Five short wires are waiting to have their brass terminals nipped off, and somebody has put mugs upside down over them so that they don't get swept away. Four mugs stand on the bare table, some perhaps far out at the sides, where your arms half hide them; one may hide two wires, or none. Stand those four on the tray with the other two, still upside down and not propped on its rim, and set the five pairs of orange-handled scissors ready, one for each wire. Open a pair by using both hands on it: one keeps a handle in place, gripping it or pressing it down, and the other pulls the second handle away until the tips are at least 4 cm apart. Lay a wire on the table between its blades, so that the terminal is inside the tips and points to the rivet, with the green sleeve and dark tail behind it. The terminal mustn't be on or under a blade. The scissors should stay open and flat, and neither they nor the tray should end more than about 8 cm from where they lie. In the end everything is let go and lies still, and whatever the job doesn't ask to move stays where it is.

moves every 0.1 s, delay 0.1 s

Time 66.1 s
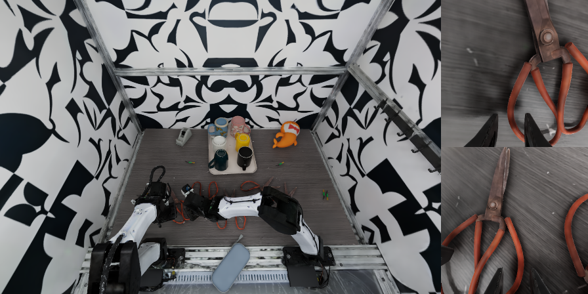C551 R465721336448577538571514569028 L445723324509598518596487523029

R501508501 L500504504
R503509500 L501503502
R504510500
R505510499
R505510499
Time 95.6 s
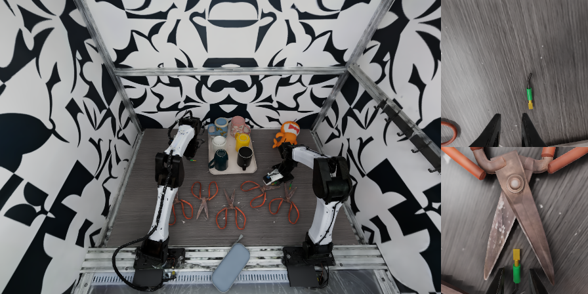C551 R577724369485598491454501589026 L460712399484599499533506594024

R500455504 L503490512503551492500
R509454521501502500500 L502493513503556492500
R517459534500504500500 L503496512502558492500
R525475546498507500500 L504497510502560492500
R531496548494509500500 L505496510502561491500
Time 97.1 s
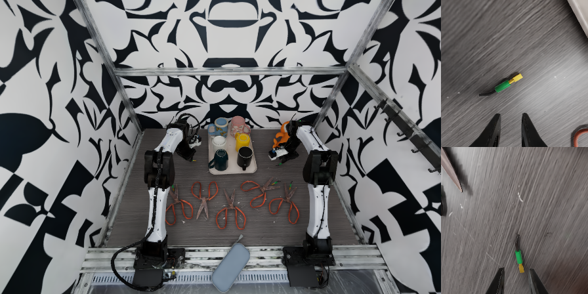C551 R588715399484598492463501593026 L459716400514599503574492433024

R504497504 L508489514521560491500
R503498503 L508491511519559491500
R501499502 L509493509517551492500
L508494508514543492500
L508496508512535493500
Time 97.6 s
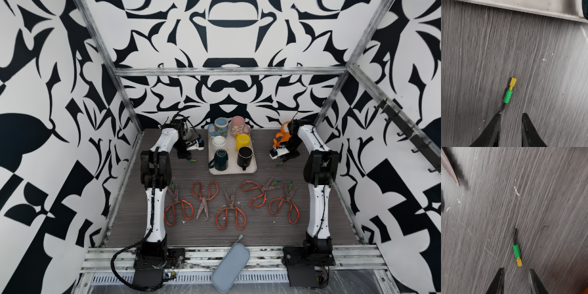C551 R589714400484599494464500593026 L458715403525596508517504402024

L508498507510531493500
L507503503505521494500
L507506501502514494500
L506507500500508495500
L506506501499504495500
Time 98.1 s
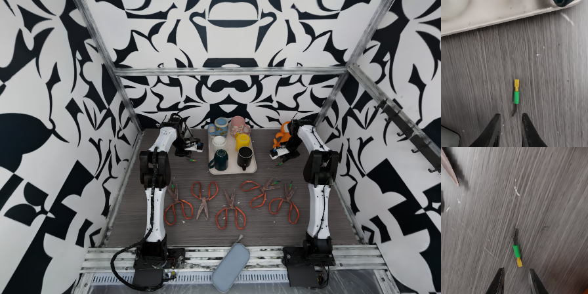C551 R589714400484599494464500593026 L459712405530595510488514402024

L505507501498503495500
L505507501498502495500
L504506500498501496500
L503503499499500497500
L502500500
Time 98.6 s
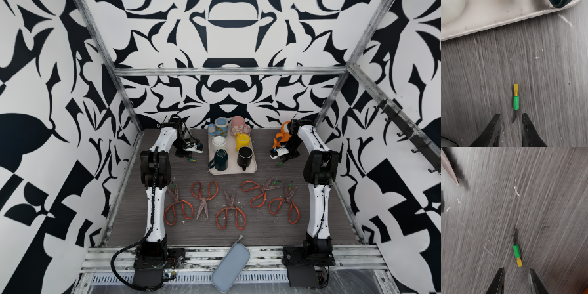C551 R589714400484599494464500593026 L460714405534594508486513402024

hold
hold
hold
hold
R500505500 L499505501
R500510501 L499510501
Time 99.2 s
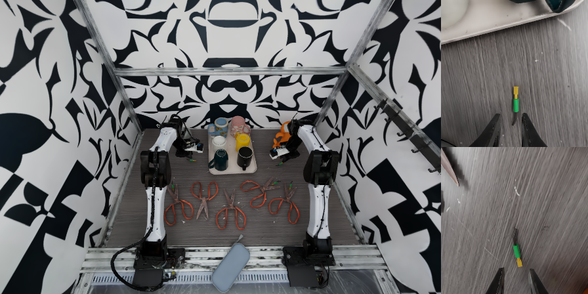C551 R589714400484599494464500593026 L461714405535593508486513402024

R501521501 L499520500
R501531502 L498527501
R501530502 L499524502
R501524505 L499518505
R501514506503501500500 L500513505
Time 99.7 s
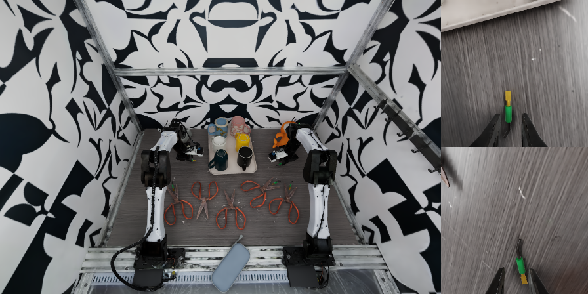C551 R589722399484598491464502593026 L460722404535593507487513402024

R501509506503501500500 L500511504
R501507504 L500509502
R502505503 L500508500
R501504501 L499507499
R501504500 L500507499
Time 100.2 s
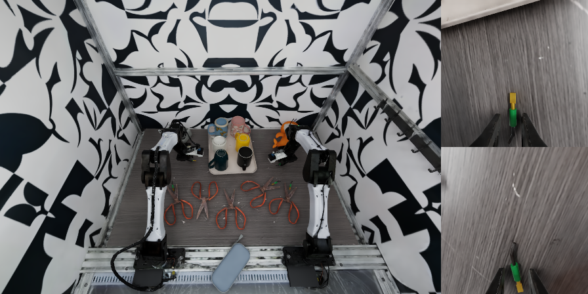C551 R589723400484598494464500593026 L460723405535593509486514402024

R501504500 L500505499
R501504500 L500505499
R501502500 L500505499
L500504499
L500503499
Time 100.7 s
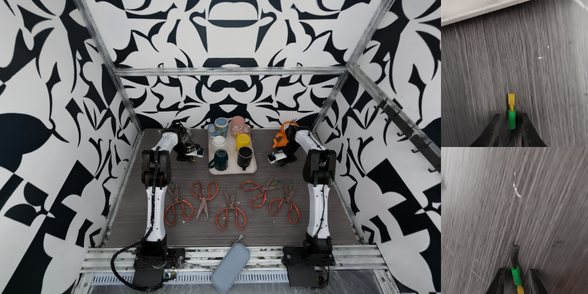C551 R589724400483598493464500593026 L460724405535593509486514402024

hold
hold
hold
R501500501501500499474 L500501500500500500477
R501500501500500499474 L500501500500500500477
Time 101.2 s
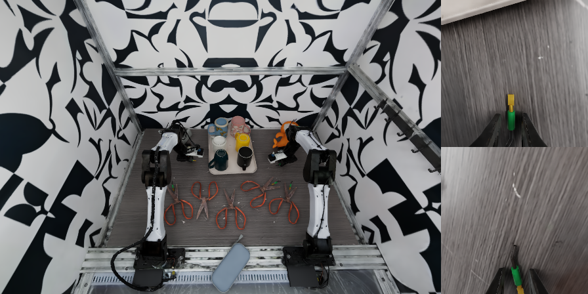C551 R589724400483598494465500594011 L460724405535593509486514402009

R501500501500500499489 L500500500500500500492
R501500501500500499495
R501500501500500499495
R501500501500499499495
R501492501 L500495500
R501484501 L500491500
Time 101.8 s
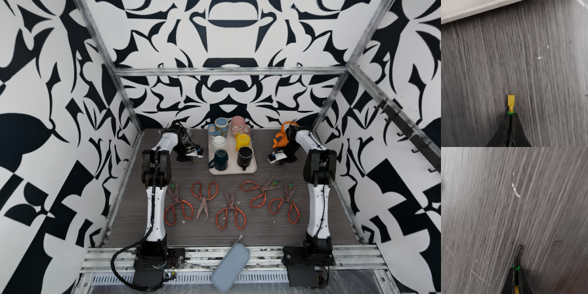C551 R589724400484598494465500594006 L460724405535593508486514402006

R499467499 L500481500
R496453496 L500471500
R476451483498514501495 L502458490500495500496
R457453470497529502495 L505450479500490500496
R437461458497542502495 L511458452499475499496
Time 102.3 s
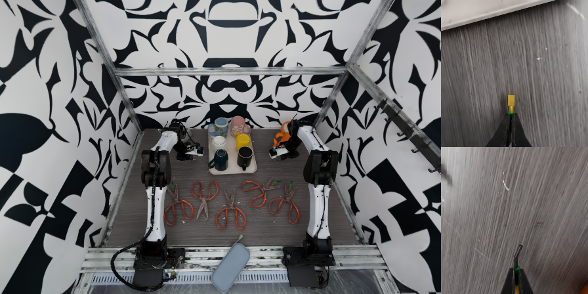C551 R587715398485599494475502597006 L460721402535593506490510401006

R425460464502549502495 L516462439501463498496
R423465471506555502495 L522470433503454498496
R427473476507559502495 L524476446507449499496
R431482477506562502495 L522482453508445499496
R431487477506564503495 L519485453508442498496
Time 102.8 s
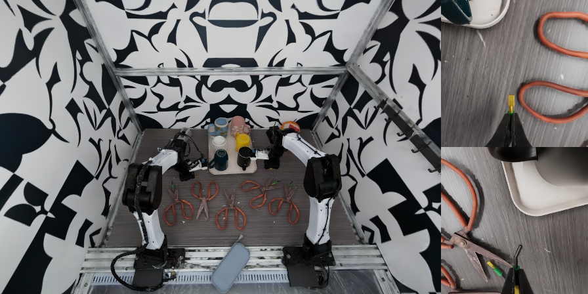C551 R557707380487599501532503595006 L469716365529595512536501407006

R430492476506564503495 L518484452508441498496
R430494476507565504495 L517484450507439497496
R432498477507565504495 L516485449506438496496
R434501477507565504495 L514488446505437496496
R444505482506559504495 L509490451504440496496
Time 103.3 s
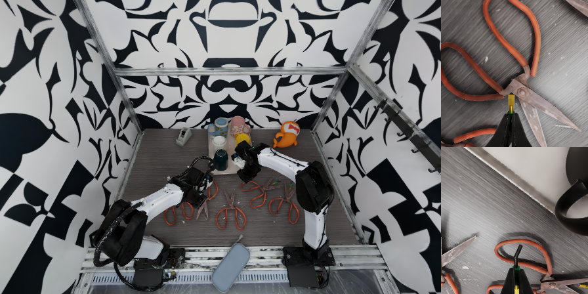C551 R529710364495599511585499553006 L480715336516595526582501443006

R452510486505553504495 L504492455504444497496
R466508495505542503495 L497493469504453498496
R475502500505532503495 L493493482505462499496
R485495505505520503495 L490492497506473499496
R491492507505512503495 L491491504506482500496
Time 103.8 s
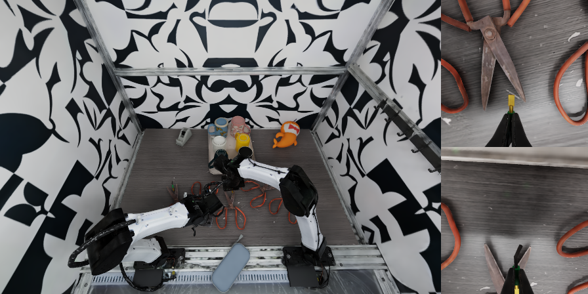C551 R517715358501599513599498511006 L484716320505596528598500482006

R494492506504506503495 L493491507506490500496
R494493506503503502495 L495491507506494500496
R494493505503501502495 L497491507506496500496
R494493505503500502495 L497491507506497501496
R494494504503500502495 L498491506506499501496
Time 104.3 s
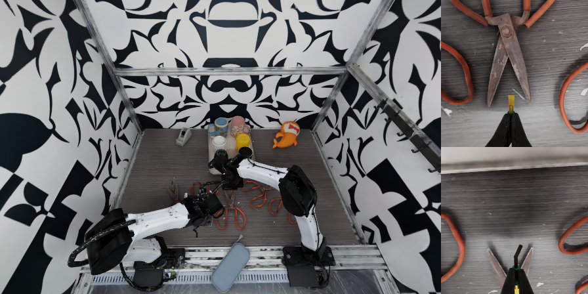C551 R516715358501599515600499503006 L483716320502595530600500494006

R495494503 L499492505504500500496
R496495502 L501494504
R497496502 L501497502
R499497501 L502498502
L502498501
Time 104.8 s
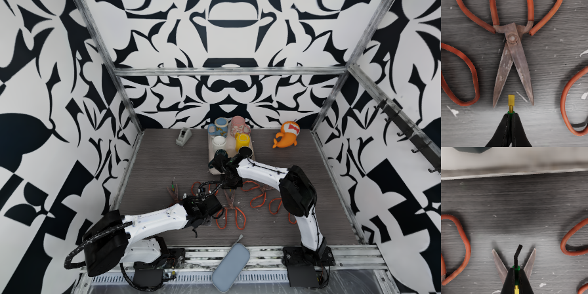C551 R515714359500599517600500503006 L482714321501594534600501495006

L502499501
hold
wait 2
R500509500 L500510500
R499518500 L500520500
R500527499 L499529499
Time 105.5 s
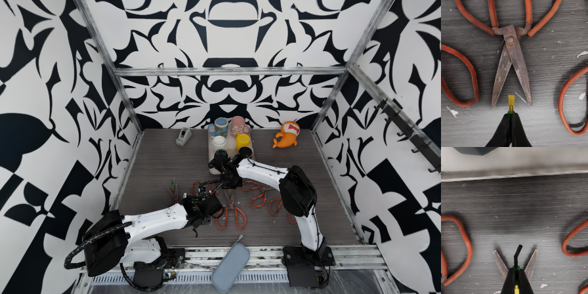C551 R515714360499598518600501503006 L482714322501594535600501494006

R502535498 L498535498
R502532497 L500527500
R502528498498499498495 L502518501
R502521497498499497495 L503510502
R503517497498499497495 L501507500
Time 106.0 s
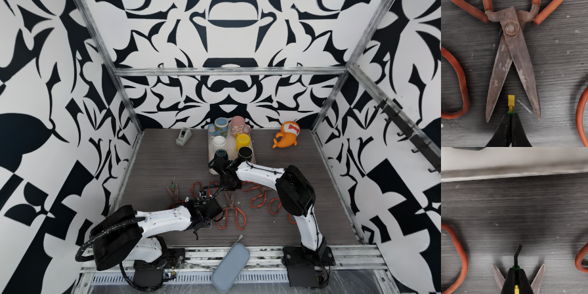C551 R514720360497598519600502503006 L482722321500594534600502494006

R504516496497499497495 L499507499
R505516495497500497495 L497508498
R505515495497500497495 L496508497
R505516495497500497495 L496508497
R505514495497500497495 L496506497
